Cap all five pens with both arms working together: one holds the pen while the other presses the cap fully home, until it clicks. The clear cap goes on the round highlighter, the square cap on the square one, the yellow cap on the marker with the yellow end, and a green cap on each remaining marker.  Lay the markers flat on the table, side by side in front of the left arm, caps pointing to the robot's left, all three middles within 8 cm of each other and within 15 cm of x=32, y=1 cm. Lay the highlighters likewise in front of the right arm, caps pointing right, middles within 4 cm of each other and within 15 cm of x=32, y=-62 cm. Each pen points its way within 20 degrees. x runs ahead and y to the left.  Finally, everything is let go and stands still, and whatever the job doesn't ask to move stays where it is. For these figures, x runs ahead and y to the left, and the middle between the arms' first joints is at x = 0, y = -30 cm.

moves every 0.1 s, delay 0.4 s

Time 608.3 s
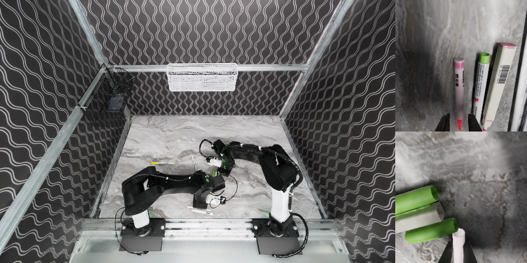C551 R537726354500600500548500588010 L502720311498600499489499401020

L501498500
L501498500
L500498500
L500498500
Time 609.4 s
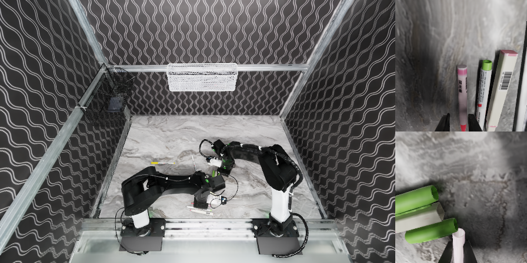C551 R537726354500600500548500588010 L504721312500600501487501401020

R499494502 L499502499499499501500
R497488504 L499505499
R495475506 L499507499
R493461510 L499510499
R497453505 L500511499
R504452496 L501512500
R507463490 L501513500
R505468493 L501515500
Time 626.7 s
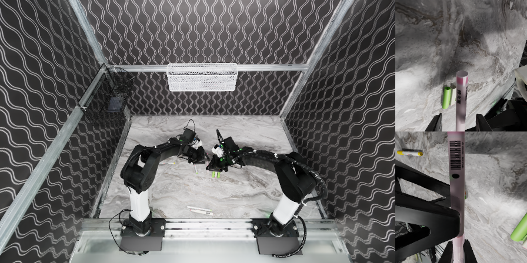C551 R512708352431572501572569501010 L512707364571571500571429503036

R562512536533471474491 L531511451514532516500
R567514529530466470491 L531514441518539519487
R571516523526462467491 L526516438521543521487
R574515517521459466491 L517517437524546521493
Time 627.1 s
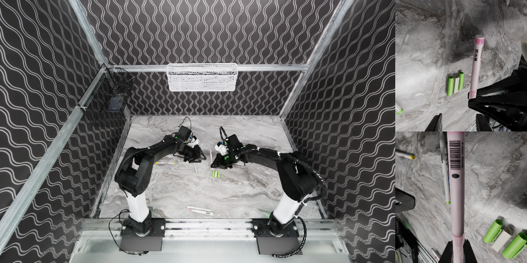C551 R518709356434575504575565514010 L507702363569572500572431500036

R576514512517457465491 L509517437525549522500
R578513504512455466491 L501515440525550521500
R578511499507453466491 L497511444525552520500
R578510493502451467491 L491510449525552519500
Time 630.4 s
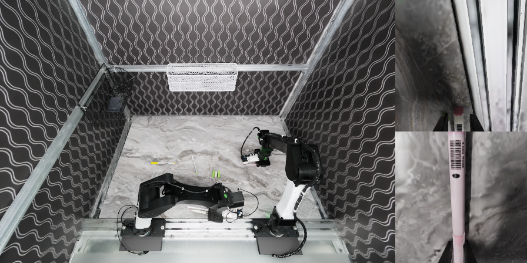C551 R589726368501600501497499600010 L520720299500600500483500401023

R499500501500500501514 L499502501
R499500501500500501513 L498504502
R499498501500500501511 L498507502
R498496503 L501507502
R498493505 L503508502
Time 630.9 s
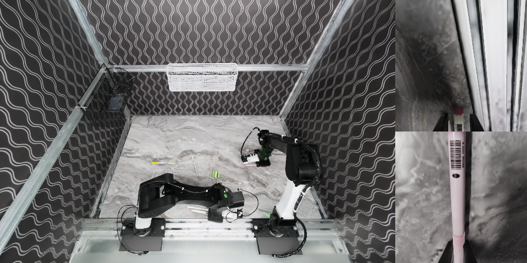C551 R589726368501600500497500600010 L520720299500600500483500401023

R499490506 L505508502
R499485509 L504510502
R499480511503500501500 L504510502
R499472513504500501500 L498508499
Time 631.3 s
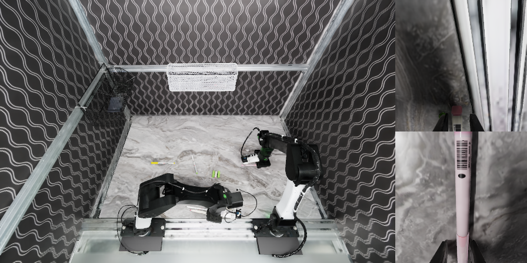C551 R589726367501600499497501600021 L518722299499600500483500401023

R499466513504500501500 L493505497
R494463511504503501500 L489502498
R489461509504506501500 L492496501501499496500
R474465505504518501500 L489496502
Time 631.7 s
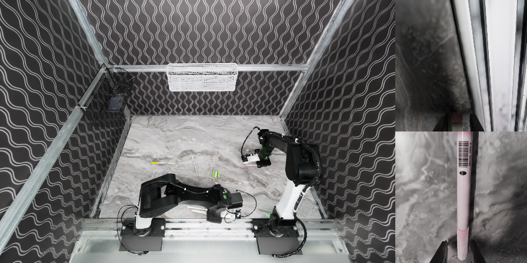C551 R589723367501600497497503600021 L518724299499600500483500401023

R459469503504527501500 L488496502
R448475500504536501500 L488496503
R445479499504542501500 L488496504
R446482497505546501500 L488496504
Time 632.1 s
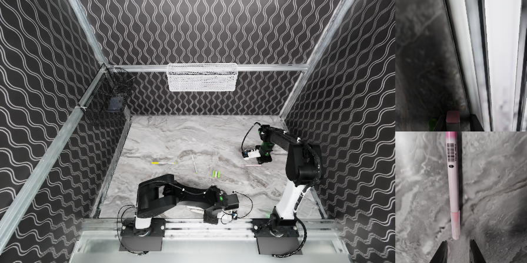C551 R588717369501600497501503600021 L514726298498600500483499401023

R445483497506549501500 L489496504
R445485494506550501500 L489495504
R445486493507550502500 L489495504
R446487491507550502500 L489495504501502497500
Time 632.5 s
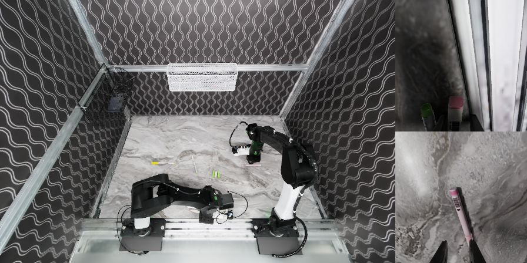C551 R575714367501600495524504597021 L509726298498600500484499401023

R447488489507551502500 L490495504501502497500
R447489486506551503500 L496495504501501496500
R448490484506551503500 L502495503501501496500
R448493481506551503500 L506495503501501496500
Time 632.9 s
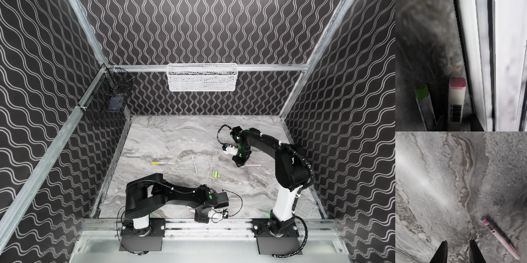C551 R556713361503600495565502576021 L504726299497600499485499401023

R448496479506551504500 L507495503501501496500
R451503479506548504500 L507495503501501496500
R455511480505546504500 L506495503501501496500
R468520489504535504500 L506495502501501496500
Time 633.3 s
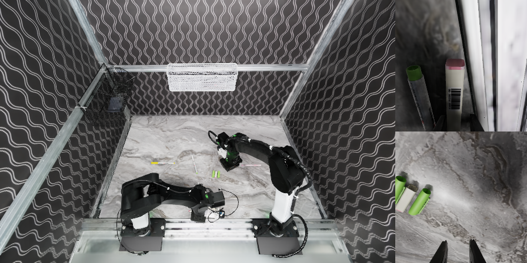C551 R541713352504600496591498541021 L500726299497600499484499401023

R479527496503525504500 L505495501501500497500
R487518504504516504500 L503498501
R487508508505509505500
R486499509505505506500
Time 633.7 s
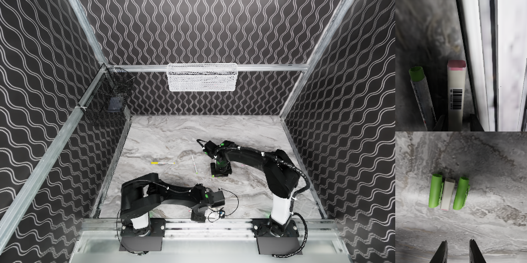C551 R528714343504600498600496502021 L501726300498600500484499401023

R487498508505503505500
R489497506504502504500
R490497506504501504500
R491497505503500503500
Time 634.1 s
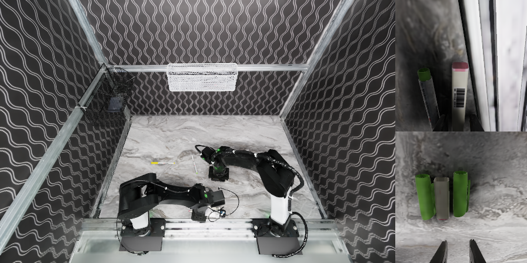C551 R527721341505600497599495487021 L502725300500600500484500401023

R494497504502500503500
R496497503
R497497502
R498497501
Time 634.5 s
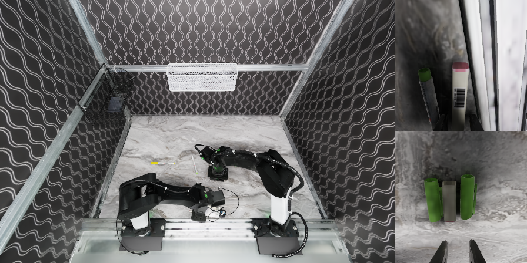C551 R525721342503600499599497484021 L502725300500600500484500401023

R499497501
R499498501
R499498501
R499498501
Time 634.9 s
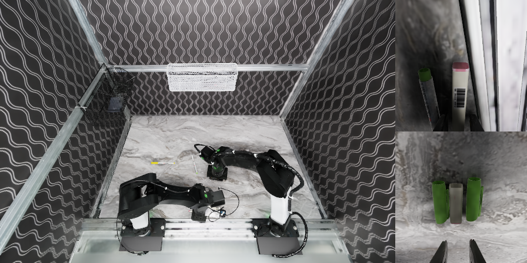C551 R524721342501600500599499484021 L502725300500600500484500401023

R499498501
R499498501
R500498501
R500498501
R500498501
R498501501501502500500 L498500500500502500500
R496504501501504500500 L496500500500504500500
R496505501501504500500 L497501500500504500500
R497507501501503500500 L497502500
R499509500 L497504500
R500511500 L496505500
R501514498 L495505500
R503516497 L494505500
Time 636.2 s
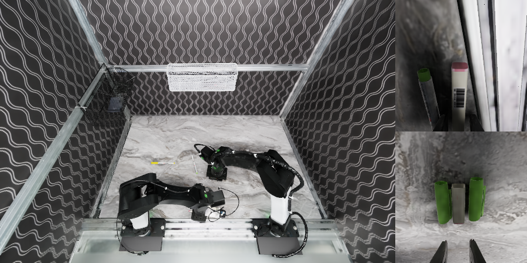C551 R523721343500600500598500482021 L502725300500600500482500402023

R505516500498501497500 L494504500499501501477
R507515504498501496500 L494504499499501501477
R509515508498501496500 L494503499499501501490
R509513511498500496500 L494503499500501502490
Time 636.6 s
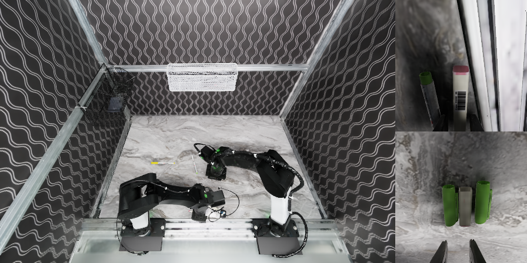C551 R522721344498600502598503481021 L502725300502600501482501402023

R508511515498500497500 L495503499500501502491
R507510515498499497500 L495503499
R508511514498499497500 L495503499
R509512511497499496500 L495503499
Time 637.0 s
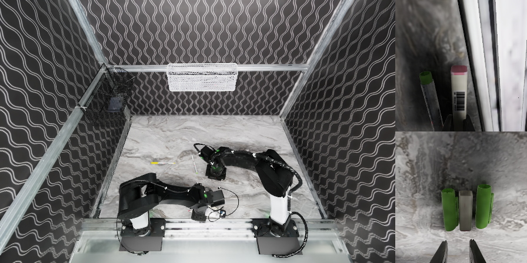C551 R522722345498600502598502480021 L502725300502600501481501402010

R509512506497499496500 L495503499
R508512502497498496500 L495503499
R507511498497498496500 L495503499
R507511497497499496500 L495503499
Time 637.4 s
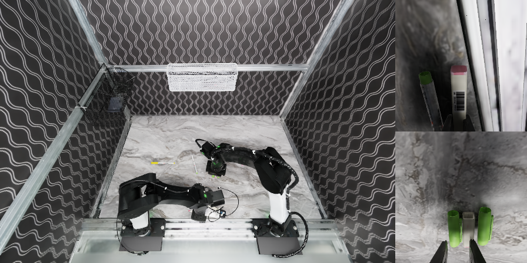C551 R522722351497600504598504479021 L502725300502600501480501402010

R507511497497499496500 L495503499
R506511498497499496500 L495503499
R506510498498500497500 L495503499
R504506499 L495503499
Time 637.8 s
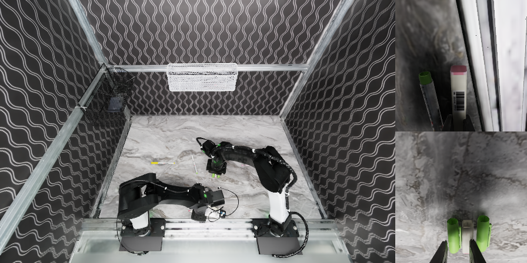C551 R523722352497600503598504480021 L502725300502600501480501402010

R504505499 L495503499
R504505499 L495503499
R504505499 L495503499
R504505499 L495503499
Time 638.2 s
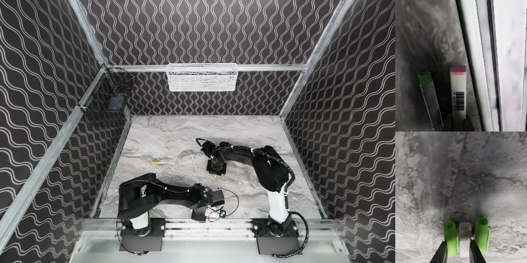C551 R523723352499600502598502481021 L502725300502600501480501402010

R504505499 L495503499
R504505499 L495503499
R504505499 L495503499
R504505499 L495503499
R504504499 L495503499
R504504499 L495503499
R502500499 L497497500
R500495500 L500491500
R500491501 L503477501
R500487501 L506463502
R500488501 L506460502
R499488501 L502463500
R497489501 L494469498
R496489501 L494471498
R496489501 L499476499
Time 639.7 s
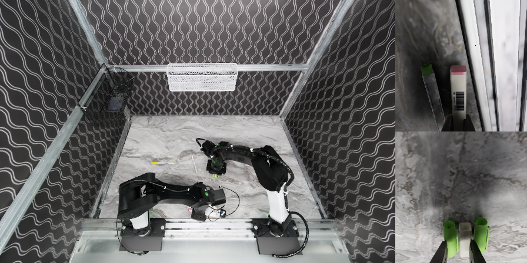C551 R523723352499600501598501480021 L502723300499600500480500402011

R495489501 L503481500
R495489502 L506484501501499497490
R494491502 L507486501501499496490
R496493502 L508486501501499496490
